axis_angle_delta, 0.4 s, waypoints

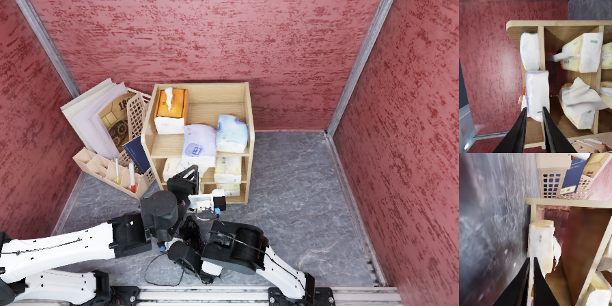R 257 66 37, 96 19 -20, 19 8 98, 9. L 254 13 349, 95 -29 -10, -9 4 -100, 24. Camera -139 -87 905, 64 1 -77, 1 -100 0

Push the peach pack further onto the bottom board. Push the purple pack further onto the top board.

right position: 0.2 0.2 0.7; rotation: 0.91 -0.35 -0.21 1.8; gripper: 0.0
left position: 0.0 0.0 0.2; rotation: 0.65 0.36 0.67 0.4; gripper: 0.3
